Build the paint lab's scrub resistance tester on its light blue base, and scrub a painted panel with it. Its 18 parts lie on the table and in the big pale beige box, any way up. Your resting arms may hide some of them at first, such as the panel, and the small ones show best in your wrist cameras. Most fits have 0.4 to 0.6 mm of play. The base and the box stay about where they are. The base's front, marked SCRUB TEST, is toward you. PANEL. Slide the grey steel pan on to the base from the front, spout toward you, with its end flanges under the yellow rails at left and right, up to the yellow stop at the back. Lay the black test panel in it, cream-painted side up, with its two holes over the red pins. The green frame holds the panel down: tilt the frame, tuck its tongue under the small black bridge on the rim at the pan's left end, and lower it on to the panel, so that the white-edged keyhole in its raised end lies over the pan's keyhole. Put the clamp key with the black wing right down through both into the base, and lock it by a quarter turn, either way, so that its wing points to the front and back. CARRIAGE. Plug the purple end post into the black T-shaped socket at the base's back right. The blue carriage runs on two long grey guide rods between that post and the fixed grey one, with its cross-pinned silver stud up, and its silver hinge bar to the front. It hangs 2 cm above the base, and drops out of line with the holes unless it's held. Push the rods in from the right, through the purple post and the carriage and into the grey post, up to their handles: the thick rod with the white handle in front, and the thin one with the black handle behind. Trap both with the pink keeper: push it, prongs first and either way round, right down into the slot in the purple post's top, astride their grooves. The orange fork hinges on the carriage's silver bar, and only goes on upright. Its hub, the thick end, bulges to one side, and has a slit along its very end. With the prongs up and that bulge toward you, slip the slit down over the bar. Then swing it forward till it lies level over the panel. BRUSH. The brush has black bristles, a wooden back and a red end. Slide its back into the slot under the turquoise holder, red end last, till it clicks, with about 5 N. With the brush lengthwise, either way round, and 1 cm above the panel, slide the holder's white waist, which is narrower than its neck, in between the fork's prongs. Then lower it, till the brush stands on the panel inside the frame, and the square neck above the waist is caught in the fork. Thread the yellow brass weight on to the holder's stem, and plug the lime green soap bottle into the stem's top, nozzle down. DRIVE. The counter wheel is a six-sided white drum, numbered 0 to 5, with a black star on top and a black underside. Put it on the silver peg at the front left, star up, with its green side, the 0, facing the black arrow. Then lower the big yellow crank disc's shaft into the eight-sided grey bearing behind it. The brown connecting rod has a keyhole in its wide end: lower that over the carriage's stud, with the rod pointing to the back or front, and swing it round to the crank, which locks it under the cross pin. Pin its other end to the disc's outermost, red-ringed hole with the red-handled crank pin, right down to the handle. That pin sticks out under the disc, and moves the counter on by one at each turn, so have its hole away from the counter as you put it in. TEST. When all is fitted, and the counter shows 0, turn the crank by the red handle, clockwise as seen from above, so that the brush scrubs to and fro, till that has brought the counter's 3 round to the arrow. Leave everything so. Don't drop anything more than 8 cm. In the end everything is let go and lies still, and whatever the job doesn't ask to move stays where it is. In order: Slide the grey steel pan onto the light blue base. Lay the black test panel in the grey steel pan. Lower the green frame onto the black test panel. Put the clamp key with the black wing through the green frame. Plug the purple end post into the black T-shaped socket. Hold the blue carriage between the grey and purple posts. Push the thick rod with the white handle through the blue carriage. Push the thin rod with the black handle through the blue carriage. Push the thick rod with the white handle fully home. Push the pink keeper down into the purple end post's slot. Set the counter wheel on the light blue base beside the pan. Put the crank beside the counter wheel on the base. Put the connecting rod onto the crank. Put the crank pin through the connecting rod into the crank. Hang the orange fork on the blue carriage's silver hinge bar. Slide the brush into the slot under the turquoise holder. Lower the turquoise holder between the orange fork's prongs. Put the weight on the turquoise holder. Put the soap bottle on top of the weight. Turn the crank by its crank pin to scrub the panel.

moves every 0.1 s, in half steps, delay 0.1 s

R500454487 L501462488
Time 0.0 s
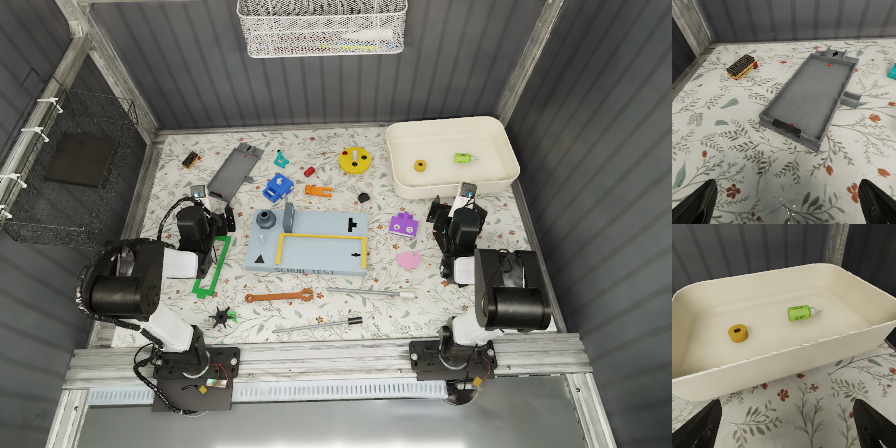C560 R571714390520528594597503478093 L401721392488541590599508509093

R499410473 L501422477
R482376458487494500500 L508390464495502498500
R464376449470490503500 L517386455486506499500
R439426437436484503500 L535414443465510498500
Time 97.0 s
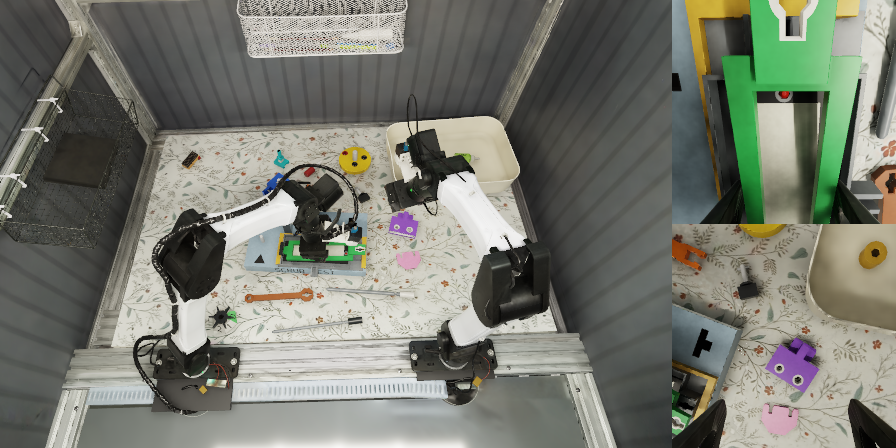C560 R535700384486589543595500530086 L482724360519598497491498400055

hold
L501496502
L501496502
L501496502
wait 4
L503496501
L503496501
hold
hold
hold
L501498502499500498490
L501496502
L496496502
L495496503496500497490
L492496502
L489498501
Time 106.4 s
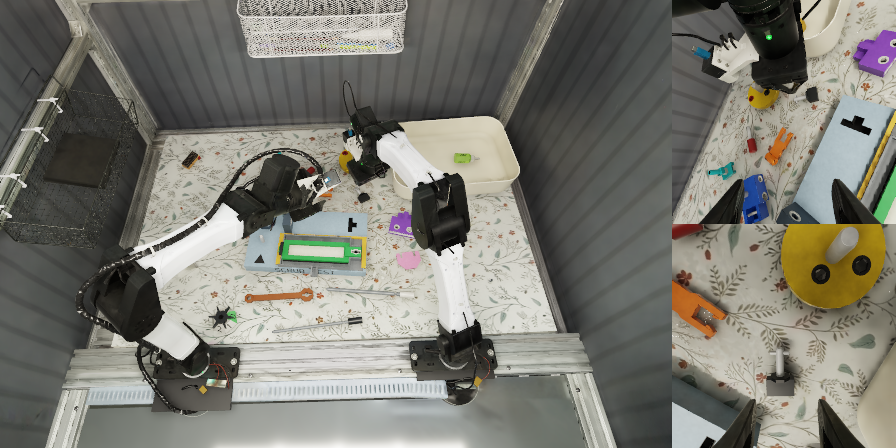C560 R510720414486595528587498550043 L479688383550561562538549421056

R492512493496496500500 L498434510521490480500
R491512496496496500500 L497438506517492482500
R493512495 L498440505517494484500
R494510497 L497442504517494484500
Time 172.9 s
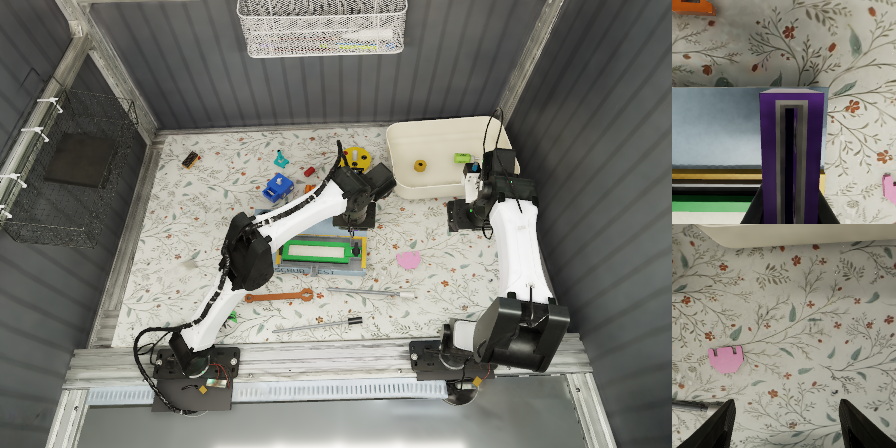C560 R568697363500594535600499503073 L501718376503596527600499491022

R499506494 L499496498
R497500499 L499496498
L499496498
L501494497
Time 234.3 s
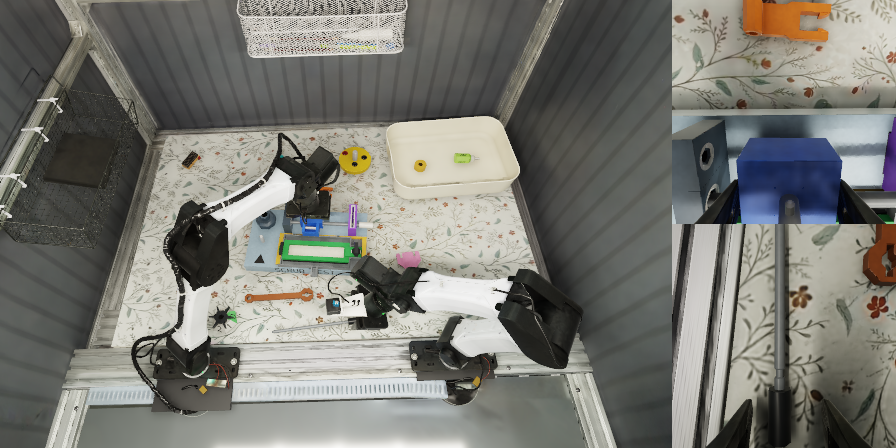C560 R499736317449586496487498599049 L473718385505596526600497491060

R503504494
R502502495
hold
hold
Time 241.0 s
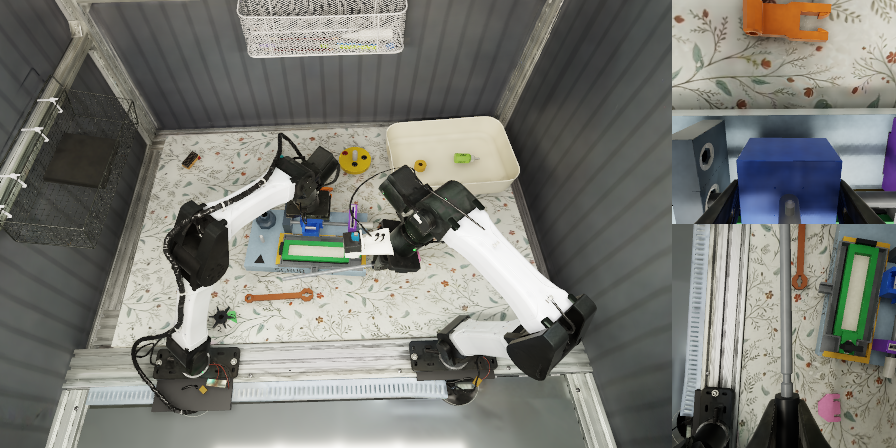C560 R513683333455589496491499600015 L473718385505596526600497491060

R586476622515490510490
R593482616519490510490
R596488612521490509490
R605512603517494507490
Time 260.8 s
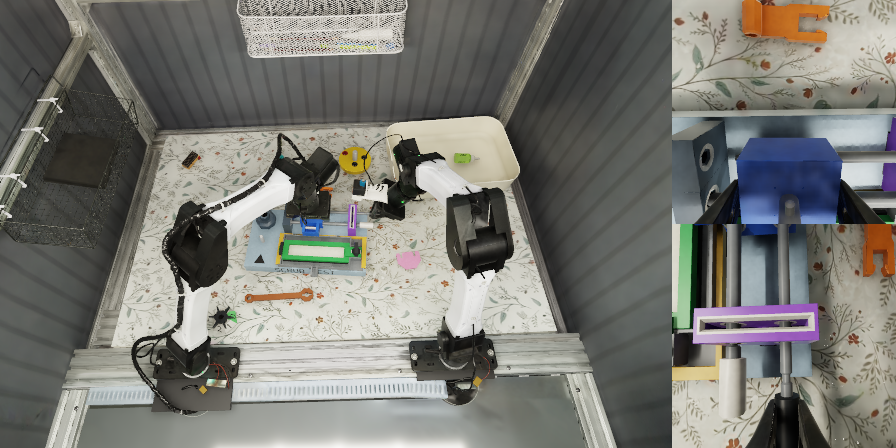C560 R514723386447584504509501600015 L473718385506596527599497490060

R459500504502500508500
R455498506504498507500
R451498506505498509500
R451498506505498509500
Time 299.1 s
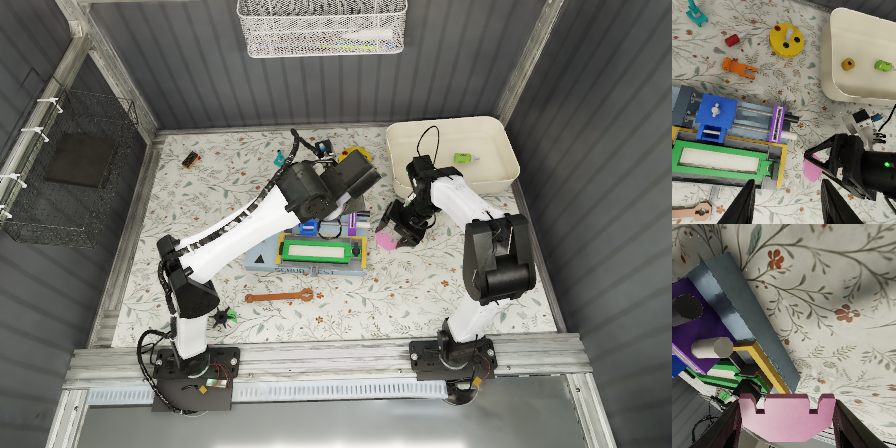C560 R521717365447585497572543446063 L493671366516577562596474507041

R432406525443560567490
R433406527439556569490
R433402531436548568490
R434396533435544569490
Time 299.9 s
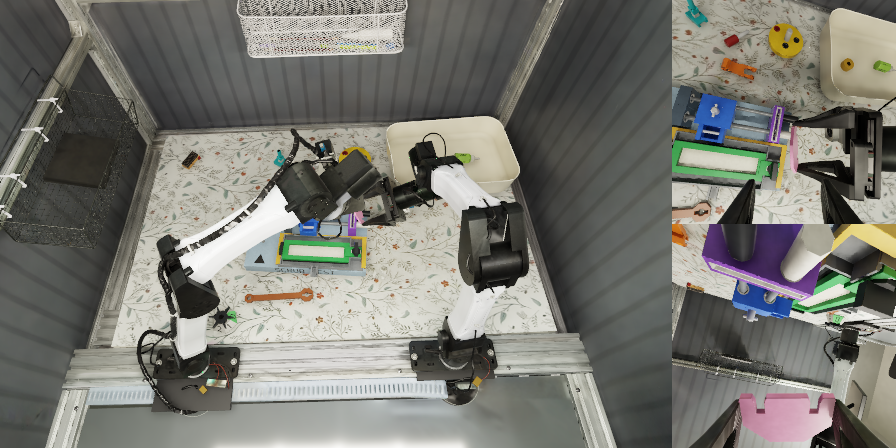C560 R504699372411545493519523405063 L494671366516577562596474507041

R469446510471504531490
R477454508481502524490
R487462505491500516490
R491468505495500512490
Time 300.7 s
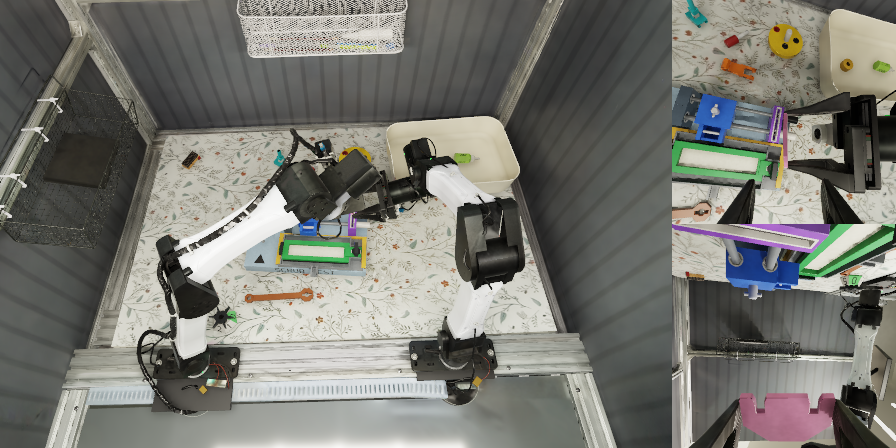C560 R499694373406532490513509401063 L493671366516577562596474507041

R496478502500498509490
R498484501499500507490
R499492498
hold
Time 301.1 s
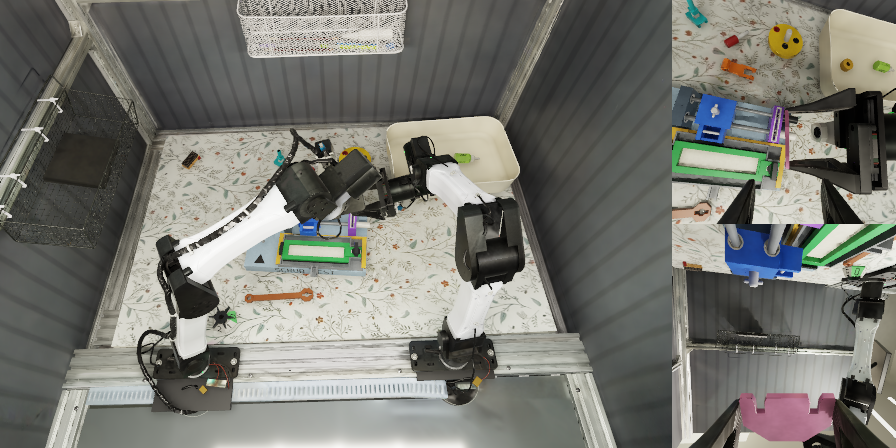C560 R499692374405528490514509401063 L493671366516577562596474507041

hold
hold
hold
L503518514
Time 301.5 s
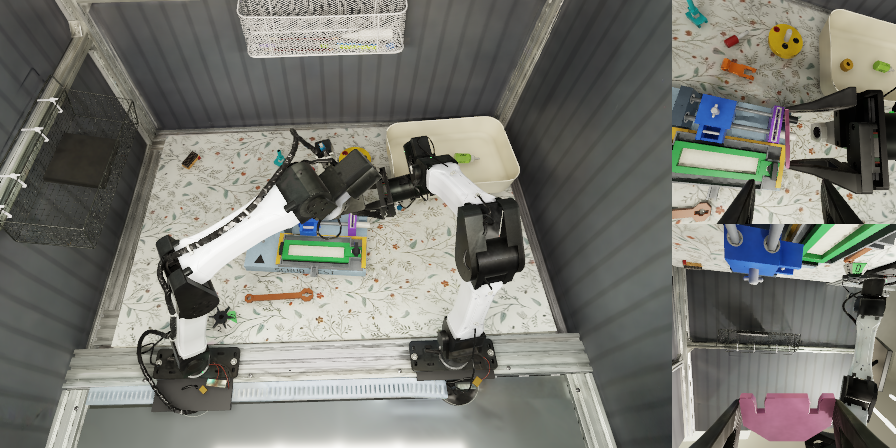C560 R499691374404528490513509401063 L493671366516577562596474507041

L507532526499498503500
L508538532
L509536534
L508544536
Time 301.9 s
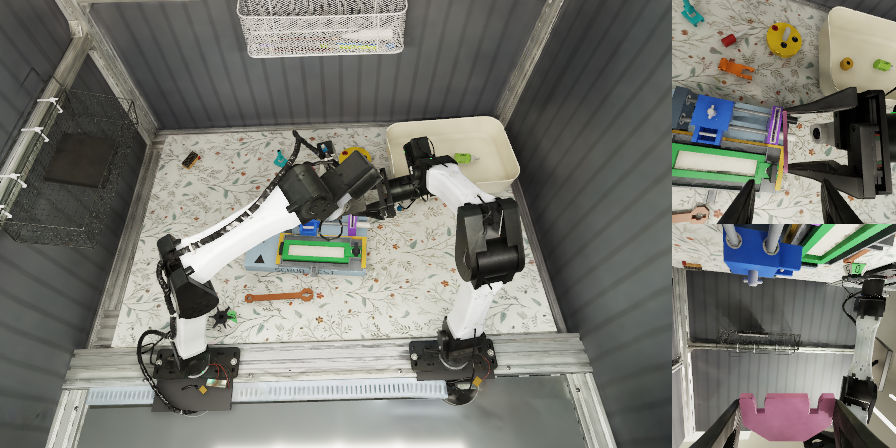C560 R499692374404528490513508401063 L494673367517577562596474506041

L508544532
L511538528
L511538526
L510540527
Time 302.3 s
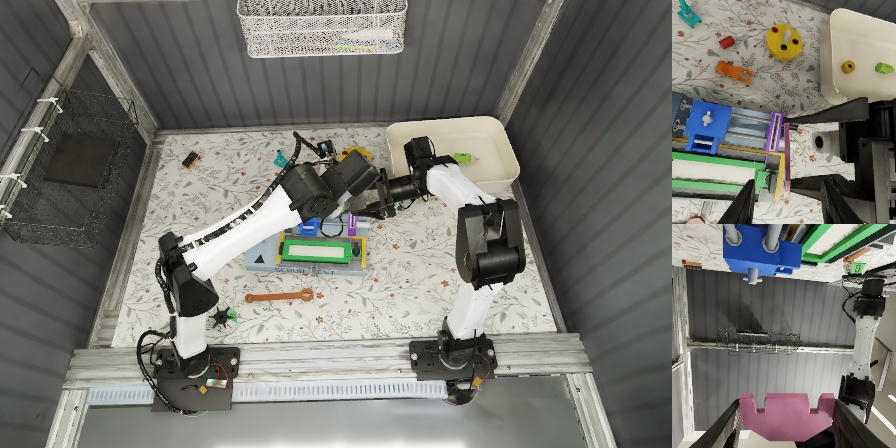C560 R499691373404527490513509401063 L494676370517576562596473506041

L509540525
L508542523496498505500
L508542523496498505500
L506538520496498505500
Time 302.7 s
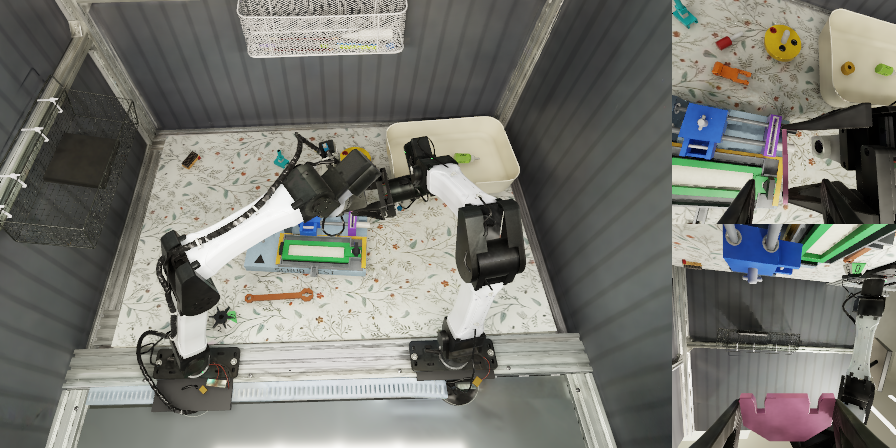C560 R499691373404527490513509401063 L495677372518576562596473506041

L504534516497498506500
L503532514497498506500
L503530514497498506500
L503530514497498506500
L503530514496498505500
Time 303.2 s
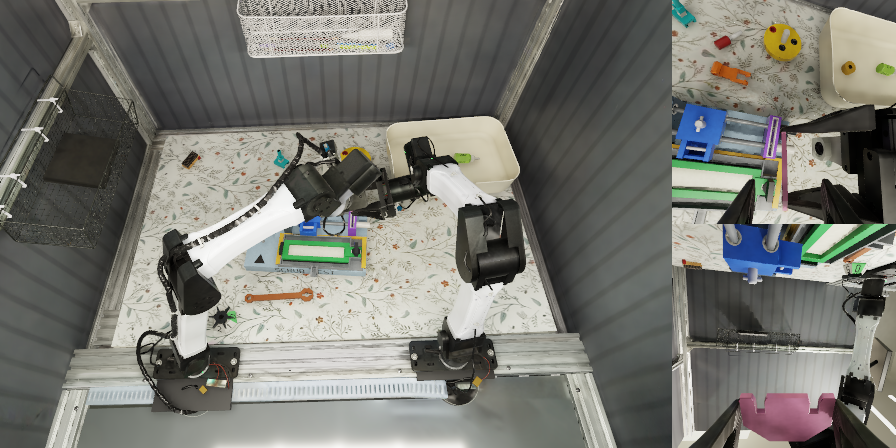C560 R499691373404527490513509401063 L496679373517576562596473506041

L501524511
L501510506500498500460
L501500502502500499460
L500500500502500499480
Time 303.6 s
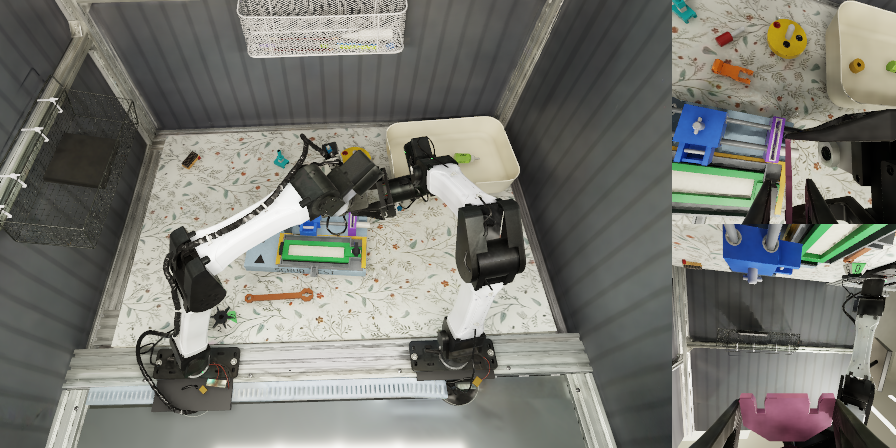C560 R499691373404528490513509401063 L496682374515578561597475508012

hold
hold
hold
L498496496
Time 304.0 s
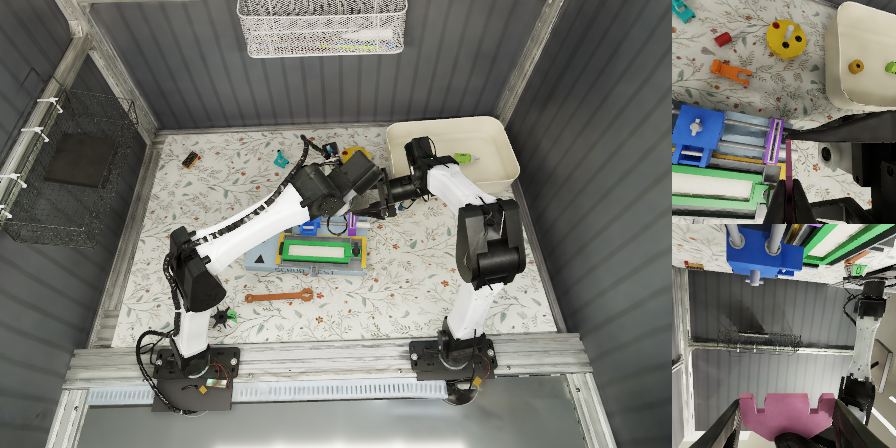C560 R499692374404528490513509401063 L496683375516577561596475508003

L498496496
L498496496
L496496497
L497496499
L497496499
L497496499
L497496499
L497496499
L497496499
L497496499
L497496499
L497496499
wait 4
R501498502500500500528
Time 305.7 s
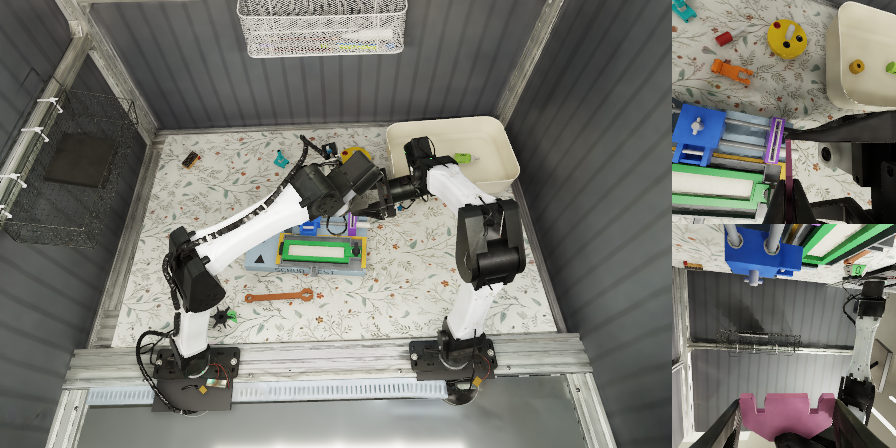C560 R499692373405528490513509401063 L496683374515577561596475508003

R501498502500500500528
R501498502500500500525
R503500505 L502496504
R504502507 L504496503
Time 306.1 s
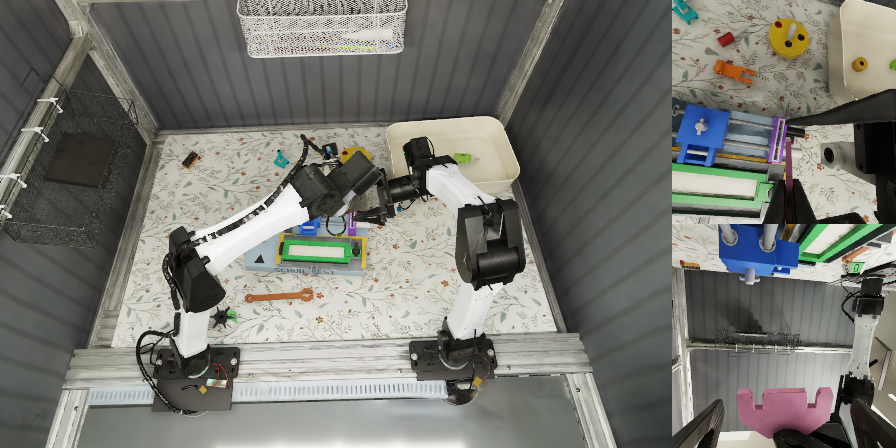C560 R498691373405528489514508401090 L495683374514578561597477507003

R503502505 L504496503
R503502505 L505496502
R503502505 L504496503
R502504504 L504496503
R502502504 L504496503
R501504502 L503496501
R501504502
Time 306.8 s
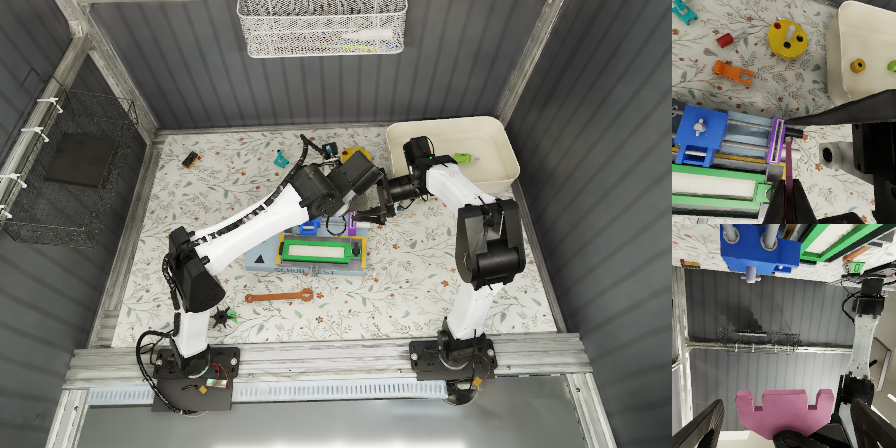C560 R498691373404528489514509401090 L495682374515577561597476507003

hold
hold
hold
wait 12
R512496501
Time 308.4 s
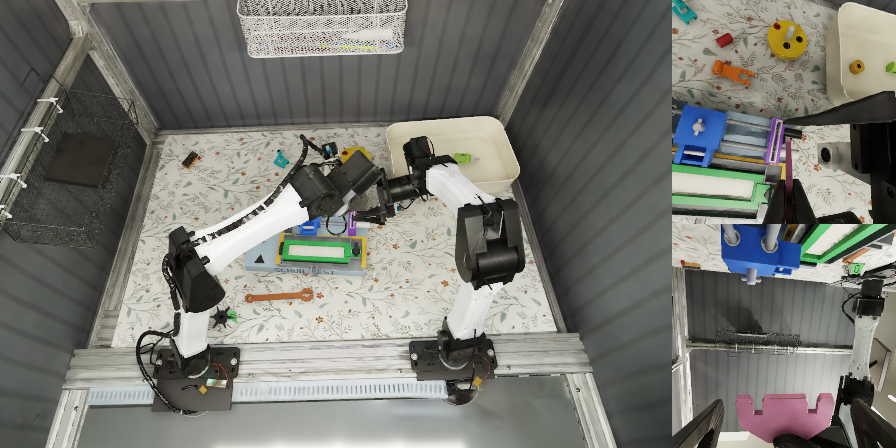C560 R498691373405528489514509401090 L496682374515577562597475508003

R522494502
R561490504504498495500
R593488500510494493500
R592500485532484476500
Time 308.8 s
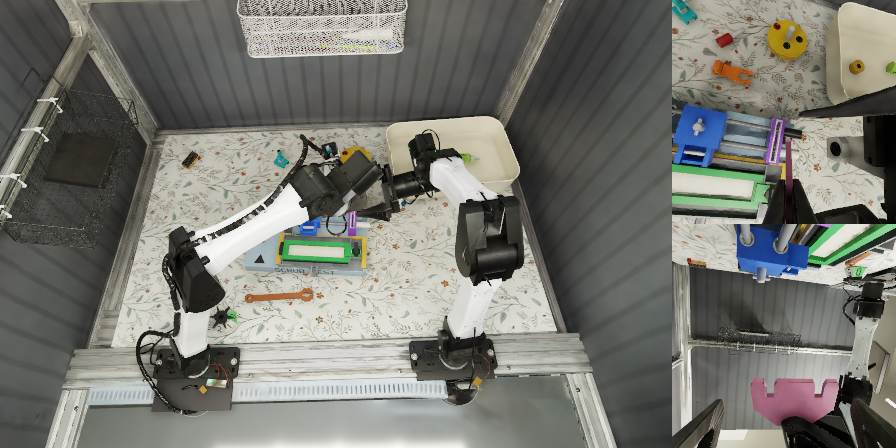C560 R503690377405529491513513402090 L496682374515577562597475508003

R570512461553472463500
R549520447567460451500 L508518511496506509497
R544520454577454445500 L514536522492514520497
R552510470584454444500 L524576537487526534497
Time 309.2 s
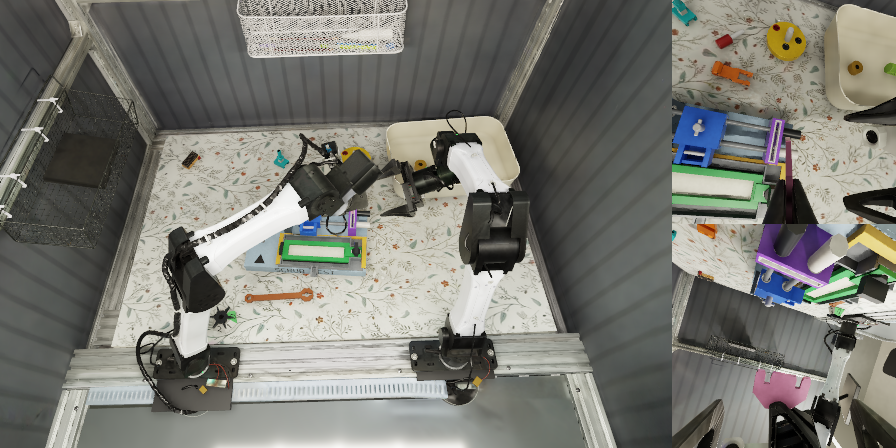C560 R516693377412547492526533409090 L496680375516577562596474507003

R558506481582454445500 L528628548478536552497
R563506491579454444500 L519652540475532552497
R568510500574454443500 L510642522479526541497
R574508508573454441500 L498604501483518527497
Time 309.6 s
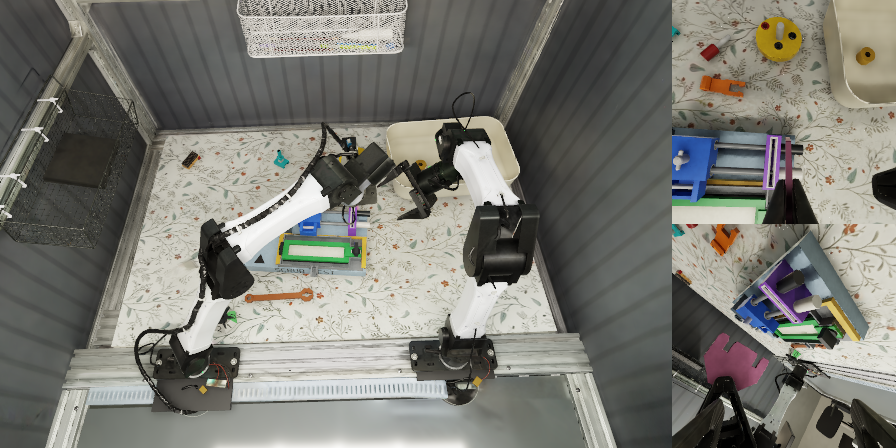C560 R524695375429570497555553435090 L501691383510581558599490496003

R578506515574454438500 L495576496488512516497
R586500520572454435500 L498566496490508512497
R589500523568454432500 L495562496490506510497
R595502522562454429500 L497544499492504506497
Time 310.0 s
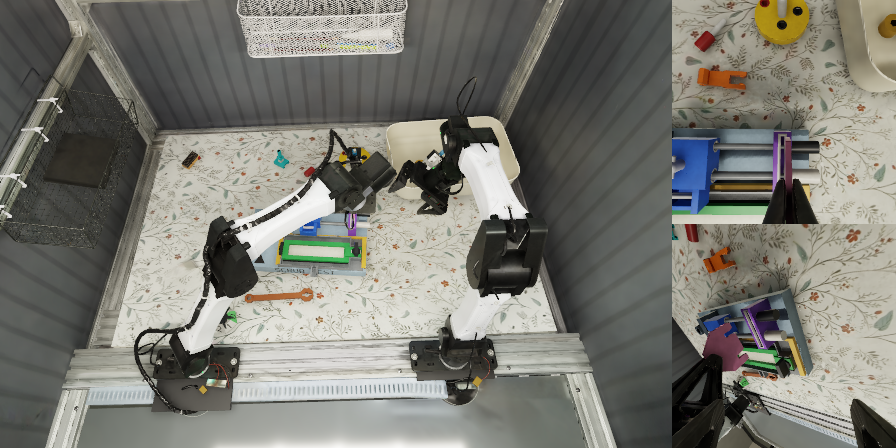C560 R536696378454588513584548473090 L500699383507584554600498491003

R599506524558454426500 L499538498492504506497
R599502520550460428500 L497536499492504506497
R594496515545464431500 L496536497492504506497
R578492510535472443500 L496536497492504506497
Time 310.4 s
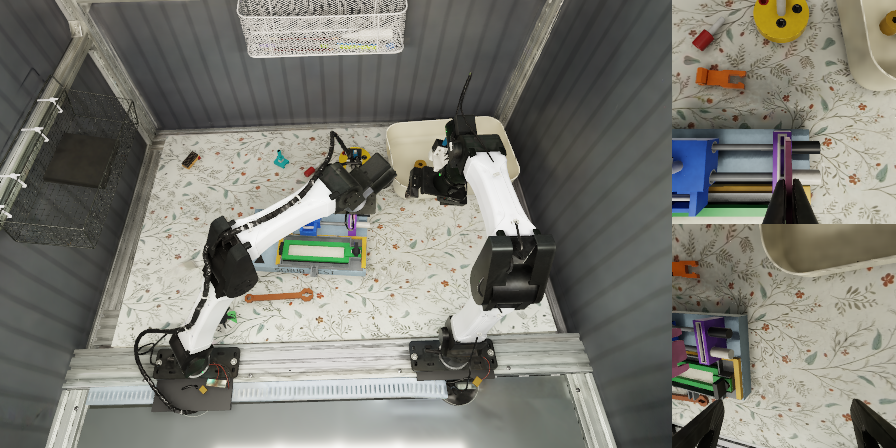C560 R547697380476594526597525499090 L501699383507584554600497491003

R565490506527480454500 L496536497492504506497
R545492503520488469500 L496532497492502506497
R534496500516492478500 L497526499496502505497
R522496499511496487500 L500524500
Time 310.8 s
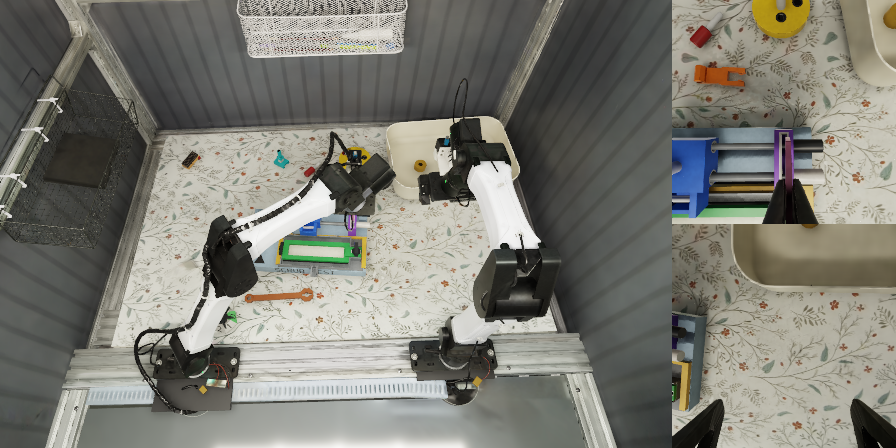C560 R555696381492594534599504512090 L500701383507585553599498490003

R513494500509498491500 L500522500
R509492500508500494500 L502512499
R506492499507502496500 L501504502
R504494500508502498500
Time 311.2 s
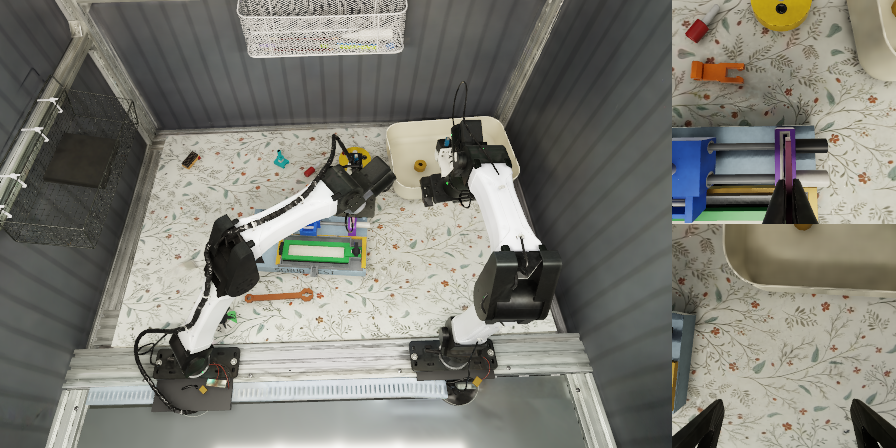C560 R557696381495593535599500514090 L500704382506586551599500489003

R504492500508502498500
R502494499506502499500
R503496501
hold
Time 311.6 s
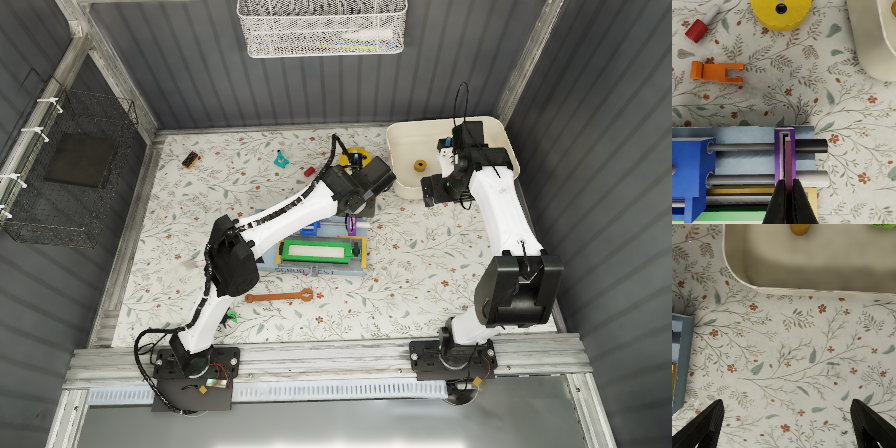C560 R557695381496592538599499514090 L500704382506586551599500489003

hold
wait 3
L496504502497498499497
L494508501496496500497
L494512501
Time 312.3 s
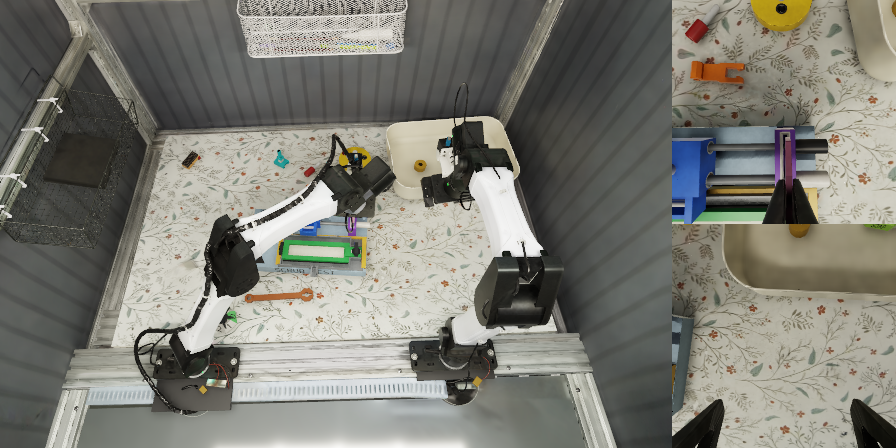C560 R557695381496592539599499513090 L500704383506586551599500489003

L497516499
L500514496
L502512495
L502506495
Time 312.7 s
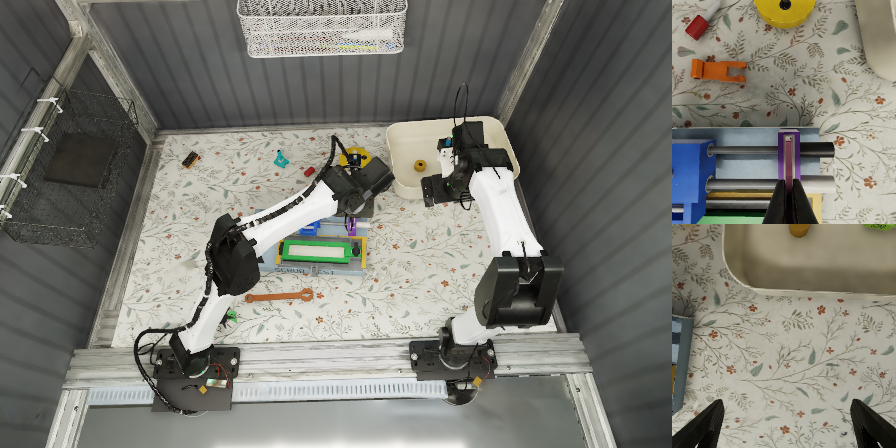C560 R557695381496592539599499513090 L499706383504586550600501490003

L503502496
L503502496
L503502496
L500502496
L500502496
hold
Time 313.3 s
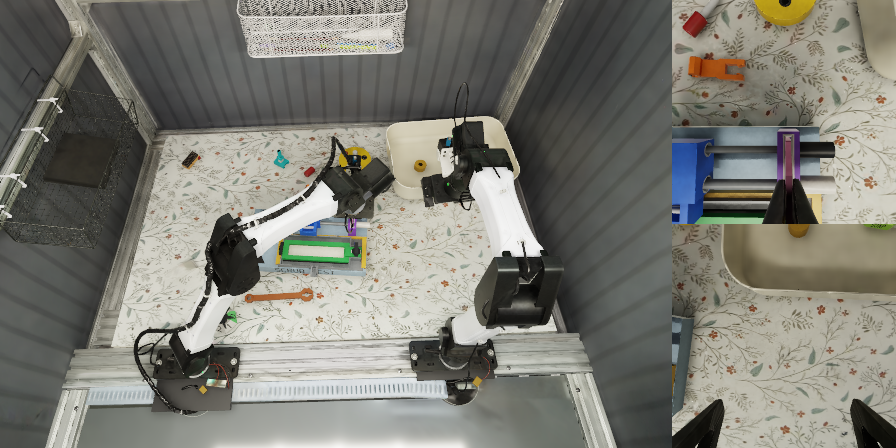C560 R557695381496592539599499513090 L500707383505587550600500490003

L502494499
L502494499
L502494499
L502494499
L500494500
L500494500
L500494500
L500494500
L500494500
L500494500
L500494500
L500494500
L500494500
L500494500
L500496500
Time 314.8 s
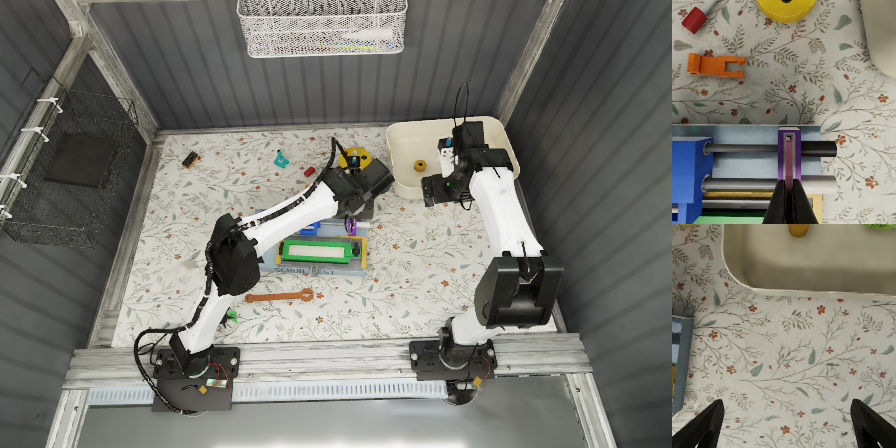C560 R557695381496592539599499513090 L499707383504587549600500491003

L501496502
L500496500
L500502500
L500510500
L500510500
L500516500
L500522500
L497522499
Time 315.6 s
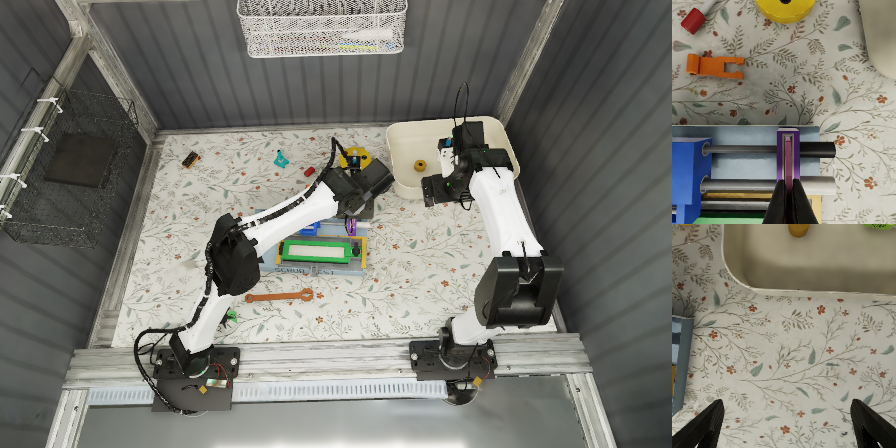C560 R557695381496592538599499513090 L500708383505587550600500491003

L497524499
L497522499
L499518498
L499518498
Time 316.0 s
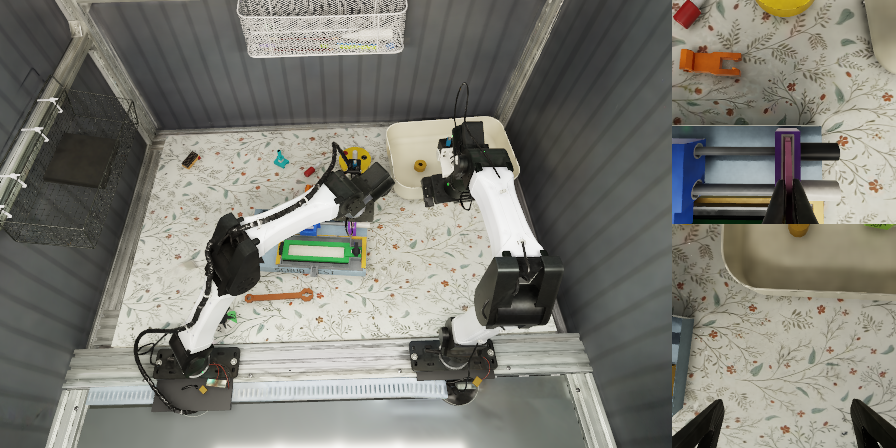C560 R557695381496592538599499513090 L500711383505587549600500491003

L497518499
L497516499
L497516499
L497518499
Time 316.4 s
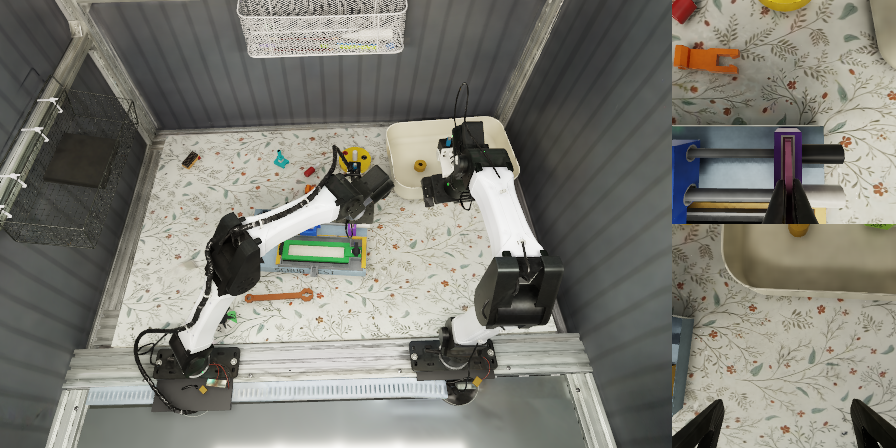C560 R557695381496592538599499513090 L500713383505587549600500491003

L497516499
L497514499
L497514499
L496514500
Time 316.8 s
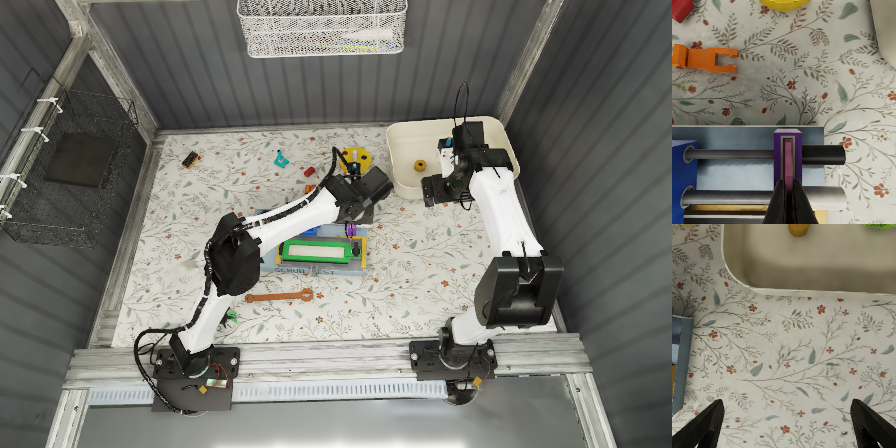C560 R557695381496592538599499513090 L500713383505587550600499491003

L496514500
L497514499
L497512499
L497512499
L500500500500500500497
